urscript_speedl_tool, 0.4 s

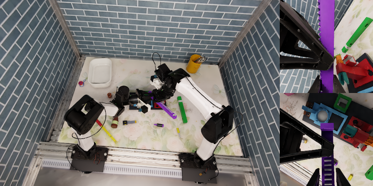R 115 731 388, -26 97 3, 87 22 43, 28. L 87 753 418, 97 12 23, -1 90 -43, 20. Camera 911, 2 86 51, 100 -2 0

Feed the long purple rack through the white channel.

speedl(in_tool([-0.003, -0.002, -0.005, 0.00, 0.01, 0.00]), a=5) # right
rq_move(199) # right
speedl(in_tool([0.000, 0.000, -0.001, 0.00, -0.01, 0.00]), a=5) # left
rq_move(233) # left
